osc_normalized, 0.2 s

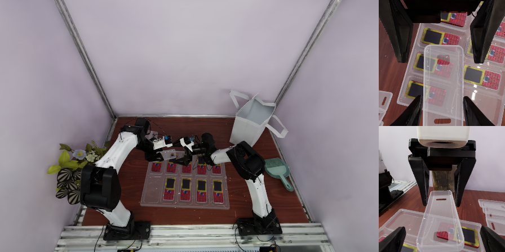R 324 98 153, -17 98 -1, 98 17 -1, 94. L 309 164 163, 7 -52 -85, -98 -17 3, 52. Camera -127 56 903, 65 -5 -76, -4 -100 3

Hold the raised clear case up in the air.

[0.000, 0.003, -0.002, 0.000, 0.000, 0.000, -0.99, 0.000, 0.000, 0.000, 0.000, 0.000, 0.000, -0.06]
